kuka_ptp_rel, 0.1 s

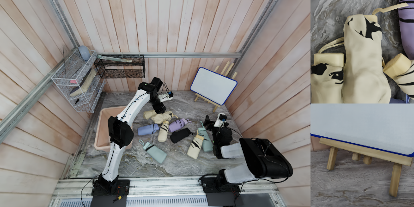R joints -3 90 11 74 10 2, 364 -351 129, 97 -23 -9, -23 -97 -2, 85. L joints -29 132 138 -75 13 37, 431 16 172, 18 -36 -91, -93 -36 -4, 78. Camera -49 62 800, 63 -1 -77, -2 -100 0

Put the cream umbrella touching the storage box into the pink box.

L: PTP_REL {A1 -0.02, A2 0.06, A3 0.03, A4 -0.04, A5 -0.03, A6 -0.13}
L: GRIP(77.8)
